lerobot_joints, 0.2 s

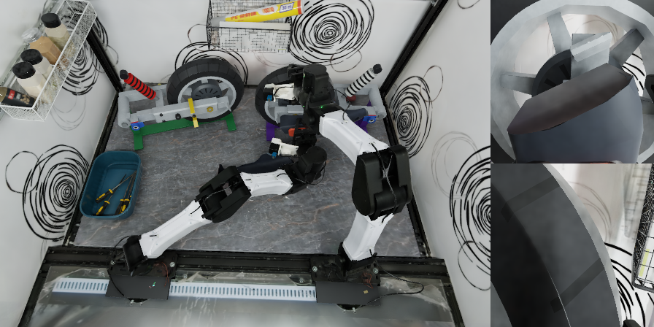R joints 18 106 82 7 4 -93, 550 -143 260, 93 22 -30, 27 14 95, 58. L joints -61 158 122 37 -71 -90, 439 -175 137, 99 16 1, -1 3 100, 57. Camera -130 -11 886, 49 2 -87, 3 -100 0
{"right_j1.pos": 17.8, "right_j2.pos": 106.2, "right_j3.pos": 82.0, "right_j4.pos": 7.0, "right_j5.pos": 3.9, "right_j6.pos": -93.1, "right_grip.pos": 66, "left_j1.pos": -61.1, "left_j2.pos": 157.8, "left_j3.pos": 122.2, "left_j4.pos": 37.1, "left_j5.pos": -70.6, "left_j6.pos": -90.2, "left_grip.pos": 65}

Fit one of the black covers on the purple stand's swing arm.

{"right_j1.pos": 17.8, "right_j2.pos": 105.6, "right_j3.pos": 81.0, "right_j4.pos": 3.8, "right_j5.pos": 3.9, "right_j6.pos": -93.3, "right_grip.pos": 20, "left_j1.pos": -58.1, "left_j2.pos": 154.1, "left_j3.pos": 117.9, "left_j4.pos": 36.2, "left_j5.pos": -61.1, "left_j6.pos": -89.7, "left_grip.pos": 19}
